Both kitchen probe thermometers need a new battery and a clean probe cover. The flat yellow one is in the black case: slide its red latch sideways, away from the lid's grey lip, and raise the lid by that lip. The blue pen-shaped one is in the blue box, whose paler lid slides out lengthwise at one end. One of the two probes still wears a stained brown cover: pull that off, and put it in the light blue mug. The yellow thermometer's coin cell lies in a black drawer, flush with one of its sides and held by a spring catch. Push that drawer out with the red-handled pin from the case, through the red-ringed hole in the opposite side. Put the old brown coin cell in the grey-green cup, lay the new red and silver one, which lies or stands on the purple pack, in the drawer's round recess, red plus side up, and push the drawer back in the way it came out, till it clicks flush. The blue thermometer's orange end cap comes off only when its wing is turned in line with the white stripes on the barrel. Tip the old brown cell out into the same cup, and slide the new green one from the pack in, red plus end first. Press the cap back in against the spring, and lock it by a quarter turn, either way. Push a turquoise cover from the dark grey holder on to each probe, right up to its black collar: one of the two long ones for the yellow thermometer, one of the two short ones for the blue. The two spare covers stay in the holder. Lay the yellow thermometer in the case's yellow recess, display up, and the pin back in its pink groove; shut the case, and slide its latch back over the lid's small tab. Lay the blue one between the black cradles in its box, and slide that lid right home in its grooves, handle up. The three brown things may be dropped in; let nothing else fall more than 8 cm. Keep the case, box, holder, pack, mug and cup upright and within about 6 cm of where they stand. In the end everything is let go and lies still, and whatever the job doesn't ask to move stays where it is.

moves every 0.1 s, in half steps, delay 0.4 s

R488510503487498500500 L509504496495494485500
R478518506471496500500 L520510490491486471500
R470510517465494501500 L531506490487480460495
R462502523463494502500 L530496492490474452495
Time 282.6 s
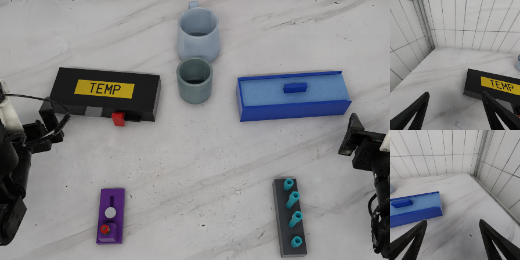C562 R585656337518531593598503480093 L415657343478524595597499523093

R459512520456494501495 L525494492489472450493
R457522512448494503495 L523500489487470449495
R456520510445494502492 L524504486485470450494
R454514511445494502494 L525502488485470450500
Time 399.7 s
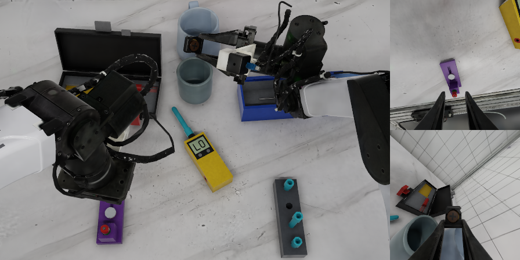C562 R501641373404500527519426565029 L458655298498600503599502484035

L500516500500488496500
L502514504502492495500
L502514504502494495500
L501514502500494496500
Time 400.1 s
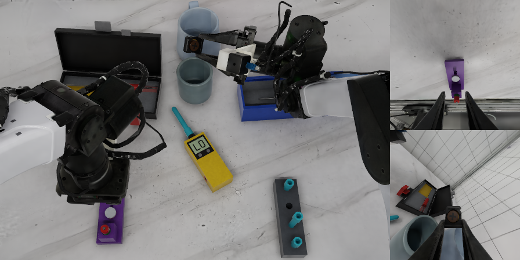C562 R501641373404500527519426565029 L456660297495600494600505498035

L501514502502494495500
L501512502502496495500
L502508504502496495500
L504502503500496496500
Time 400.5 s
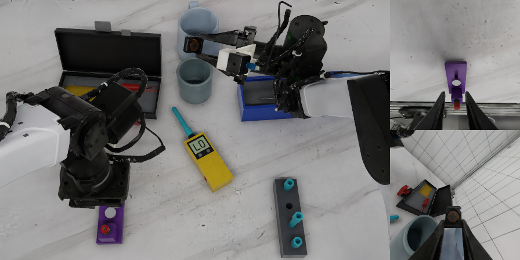C562 R501641373404500527518426565029 L455663296494600493600506500035

L502498499
L500494500
L500494500500496496500
L500494500500496496500
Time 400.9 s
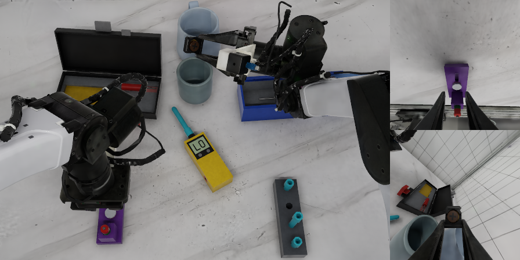C562 R501641373404500527518426565029 L455666296494600493600506501035

L500494500
L502494499
L502494499
L502494499
L500494500
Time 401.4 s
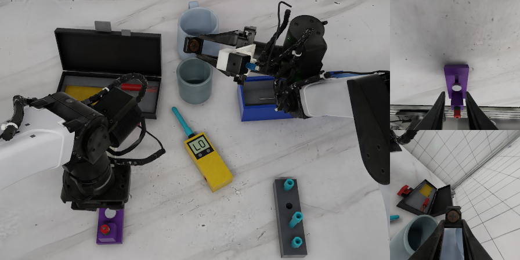C562 R501641373404500527518426565029 L455666296494600493600506501035

L500494500
L500494500
L500494500
L501494502
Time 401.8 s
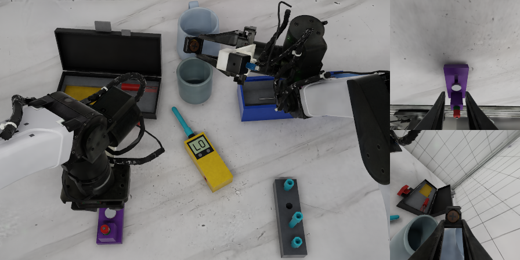C562 R501641373404500527518426565029 L455666296496600492600505502035

hold
hold
hold
R500500500545502487500 L503510496
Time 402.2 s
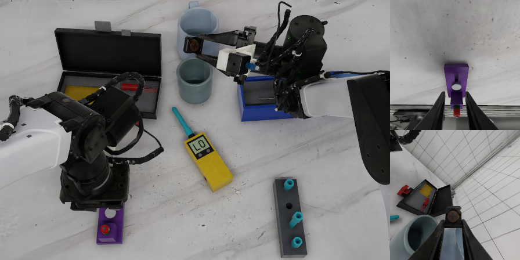C562 R501641373404500527518426565029 L455666296496600492600504503035

R500500500591502476500 L505520491502498499500
R500500500627504468500 L505520491
R500498500646504463500 L505512496
R500498500655504461500 L511510504
R502498499660504459500 L512516506
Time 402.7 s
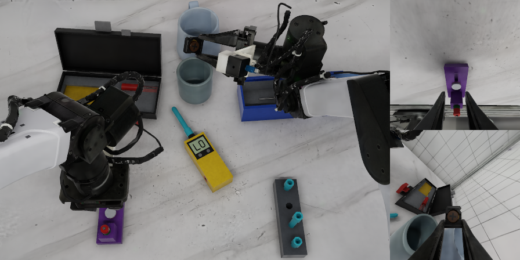C562 R501641373404500527516420557029 L455666296496600492600504503035

R502498499617504471500 L508524503
R499498498573502481500 L507526501
R499498498538502491500 L506522499
R500498500520500495500 L506518499
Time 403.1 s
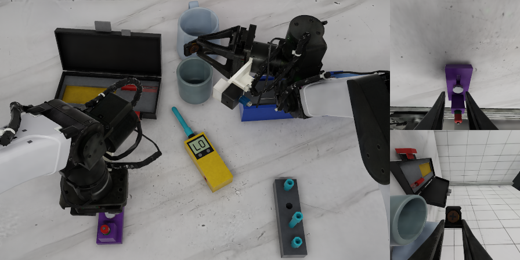C562 R501640372404498527501400494029 L455669295496600493600504505035

R502498499510500497500 L505514497
L505512497
L505512497
L505512496496502502495
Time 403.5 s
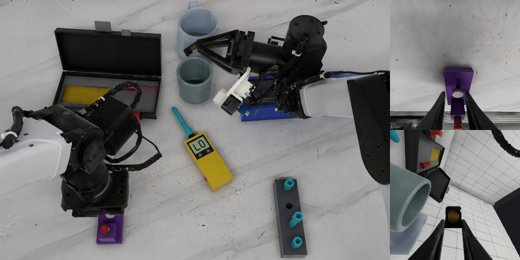C562 R501640371404497527491410458029 L455671295497600494600503505035

L503510496496502502495
L501508497496502502490
L502504499498502501490
L502504499498502501490
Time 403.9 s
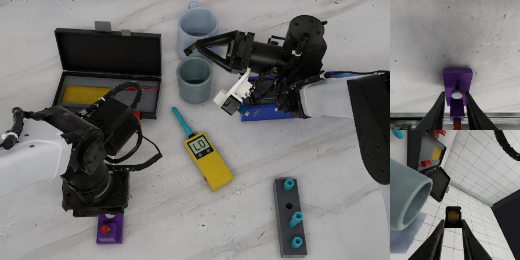C562 R501640371404497527490412454029 L455671295498600495600503505035

L499504498498502501490
L499504498498500501490
L499504498498500501491
L499504498499500503495
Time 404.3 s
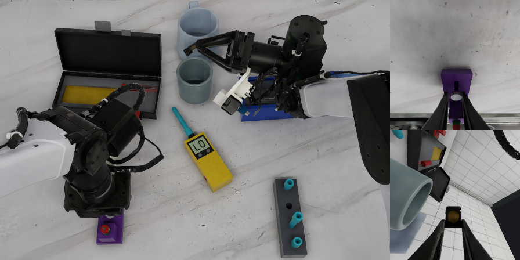C562 R501640371404497527490412454029 L456672295497600494600503504023

L499504498499500503495
L499504498498500501495
L499504498498500501505
L499504498
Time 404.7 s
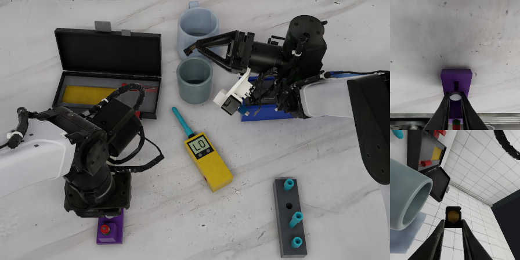C562 R501640371404497527490412454029 L456672295497600494600503504019

L499504498
L499498498
L498492496
L499486498
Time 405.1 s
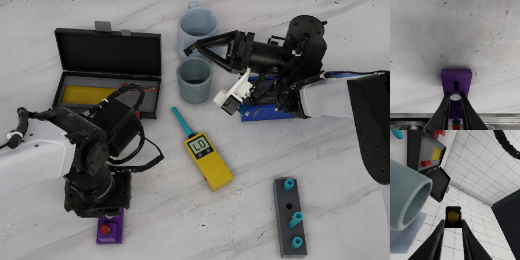C562 R501640371404497527490411455029 L456672295497600494600503504019

L499486498
L500486500
L502486504
L503486505
L503486505
L503488505
L503488505
L502492504
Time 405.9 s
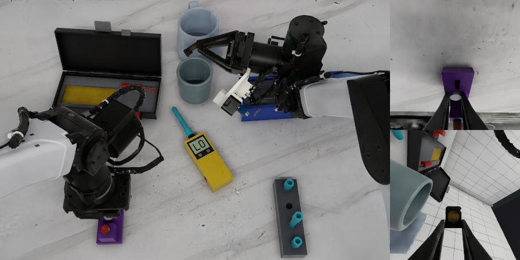C562 R501640371404497527490411455029 L455672294496600492600504504019

L501494502
L501496502
L501496502
L501496502
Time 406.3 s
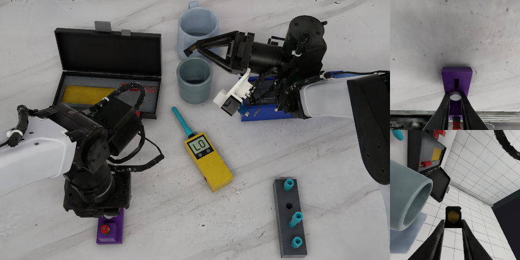C562 R501640371404497527490411455029 L456671295496600492600504504019

L501496502
L501496502
L501496502
hold
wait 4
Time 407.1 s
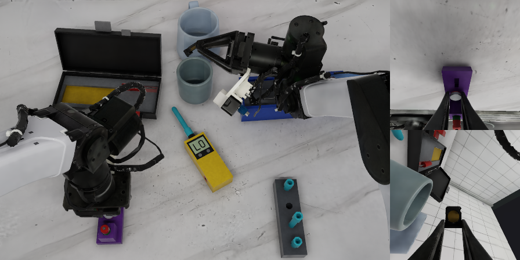C562 R501640371404497527490411455029 L456670295496600492600504504019

hold
R500498500455500513500 L499474498
R500498500411498523500 L498448496498502501500
R500498500373498532500 L504432505506506495500
R500498500354498539500 L510430511513512489500
R498496501345498541500 L515454513521518483500
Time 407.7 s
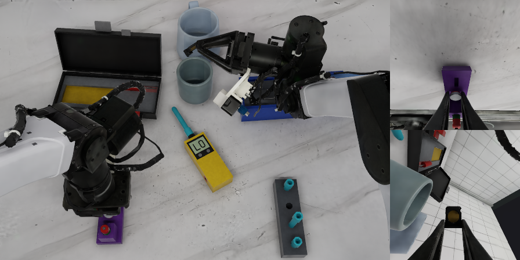C562 R501640371404497527490411455029 L456670295497600493600504504019

R500498500340498541500 L520476519527524478500
R503504483374498518500 L526490525533528475500
R507512463407496496500 L527498529534532475500
R510512451438492481500 L533498535537532471500
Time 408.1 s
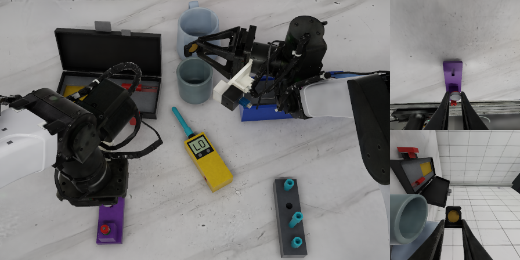C562 R501641372404499527504401511029 L457660297501600499600499503019

R511512444455490475500 L535496541541532469500
R510524442462488472500 L536492543543532469500
R510536438463486469500 L536488547544530468500
R511540435465486468500 L537486549546532467500
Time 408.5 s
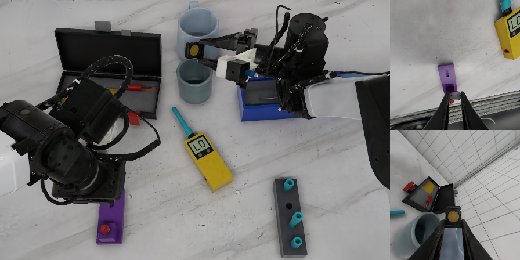C562 R502641370404507526512424564029 L459657299513598513599488491019

R513534434467484469500 L539484550546532467500
R511524435470484470500 L539482550548532466500
R510516433472482469500 L541476549550532465500
R509520427471482467500 L541472549552532464500
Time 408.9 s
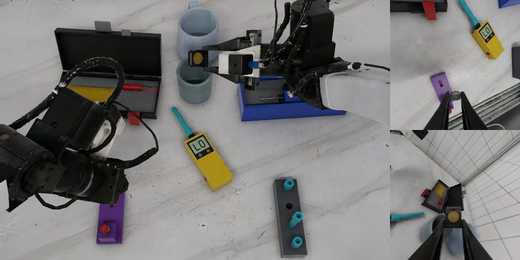C562 R503639364405520522503433574029 L462658303527593525595478478019

R511524421469482464500 L543468548552532464500
R512532414466482461500 L543464548553532463500
R514536413465482459500 L542462546556532464500
R516540413465480459500 L539460545556534464500
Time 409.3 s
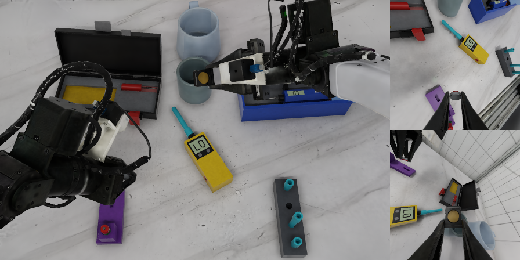C562 R506642356408537512489446583029 L465658308544582536587470462019

R518544412465480459500 L539460545556534464500
R520550413463480460500 L539462544556534464500
R520556413462482458500 L538464537556532464500
R519564415460482459500 L536460534558532463500
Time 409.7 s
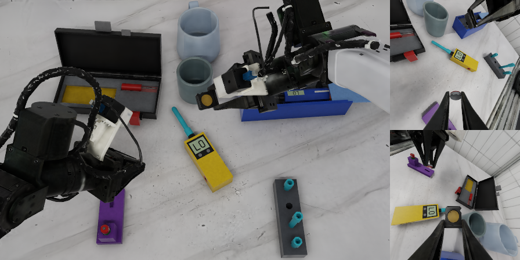C562 R507645346415553500475461588029 L470658313561567543577465446019

R517570419460482459500 L533454533561532464500
R514560440467488469500 L525456524551526473500
R511562457474490479500 L522456518550524474500
R509560472481494487500 L518458514546522476500
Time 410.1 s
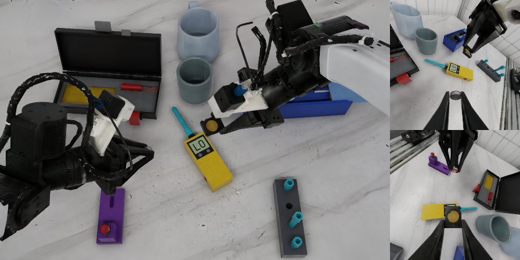C562 R509649334428568484461480590029 L475657321577545545562465430019

R504564476482494491500 L515470513542520477500
R503558474482494491500 L508478507534514484500
R501546479486496494500 L510472506537516480500
R498534481487496495500 L511472508538518477500
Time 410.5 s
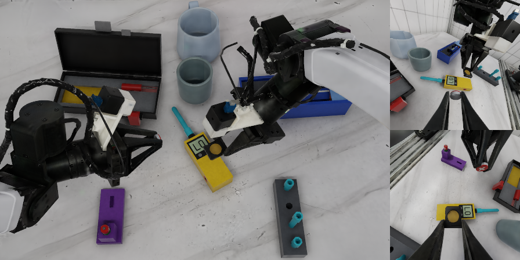C562 R510655328439575474455494589029 L480654326586527543550471418019

R498530483488496497500 L509480509534518479500
R498528483488496497500 L510476511533516480500
R498528483488496497500 L509466514537516480500
R498524483490496498500 L509468514535514481500
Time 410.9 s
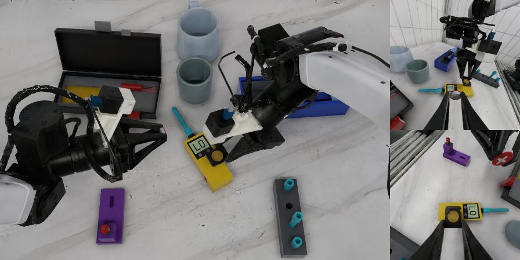C562 R511659326441576472454498589029 L483652329591514539542478412019

R500514487493498499500 L502482508526510485500
R500504491 L499488503518506491500
R500498496 L496488500515502495500
R500498496 L494490501512500497500
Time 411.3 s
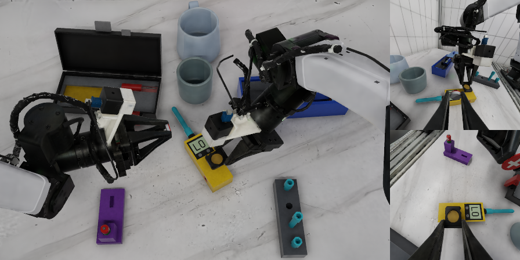C562 R510661326442576470454499589029 L485652331594505534534482408019

L494494501512500497500
L494496501510500497500
L494496501510500497500
L496498500508500498500
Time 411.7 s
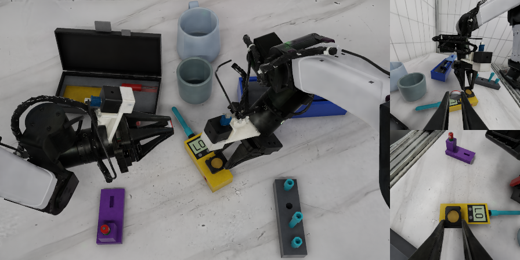C562 R510663325443575468453502588029 L487651333595499531530486406019

hold
hold
hold
hold
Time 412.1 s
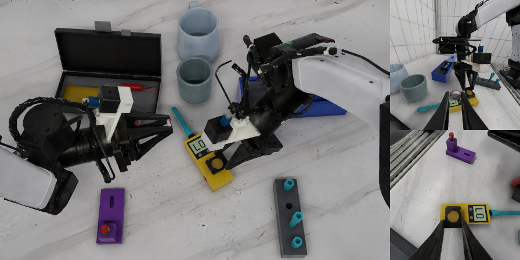C562 R510663324443575467453502588029 L486650333595497531530488405019

L499504498
L500504500
R498506501499500498500 L500504500
R496512500501498497500 L500504500
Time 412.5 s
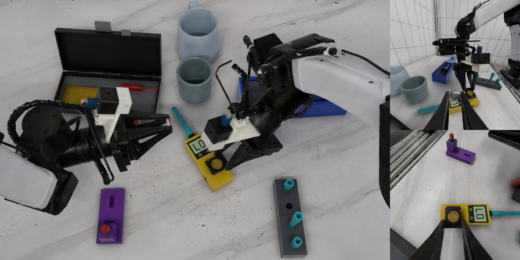C562 R510663324442575467453502588030 L486650333595496530530490405019

R495518498 L500504500
R496518500503498496500 L500504500
R496520502 L499504498
R498522505 L499504498
R499520507
R500514509
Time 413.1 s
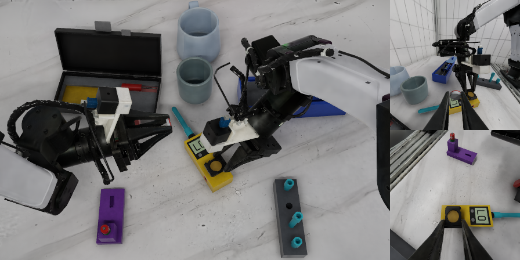C562 R510664323443575466452504588030 L486650333595496530530490405019

R499510512
R499508512
R500508509
R500508509
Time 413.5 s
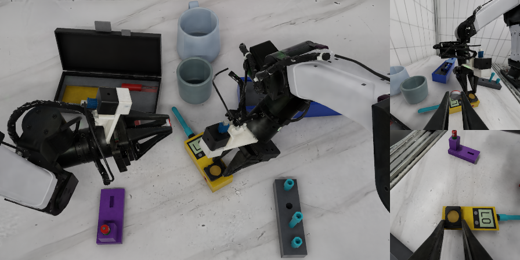C562 R510666322443575465451504587030 L486650333595496530530490405019

R500506509
R501506506
R502504504
hold
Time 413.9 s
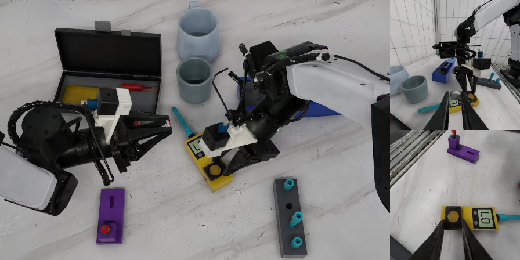C562 R509667323443575466451503587030 L486650333595496530530490405019

hold
hold
hold
R501498502499500498519
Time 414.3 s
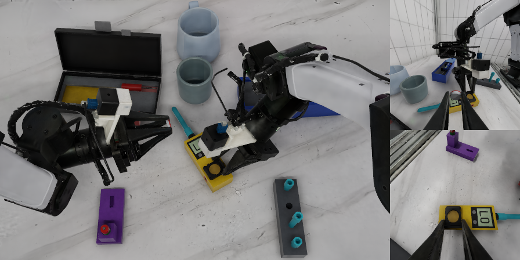C562 R509667323444576467452502588030 L486650333595496530530490405019

R501498502499500498519
R500498500500500500512
hold
hold
hold
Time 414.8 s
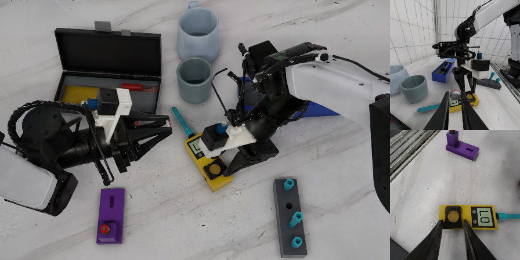C562 R510668324444576467452503588042 L486650333595496530530490405019

R499496498
R501496497497500499500
R507476501
R516454506496500500500
R518448509487510504500
R520448508477520509500
R518456505468528511500
R511458504462534514500
